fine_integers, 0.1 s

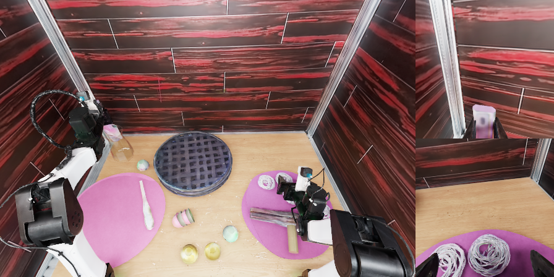R 377 -344 100, 96 -2 -26, -4 -99 -9, 94. L 564 435 338, 96 27 2, 27 -96 1, 19. Camera -75 -27 796, 70 3 -71, 2 -100 -3
37691,-34397,9950,-24565,1376,-18761,9400,56390,43528,33783,-20523,-2937,-21007,1871

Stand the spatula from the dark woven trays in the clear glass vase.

37700,-34396,9968,-24562,1369,-18771,9400,56579,43627,32993,-20746,-2917,-20761,0
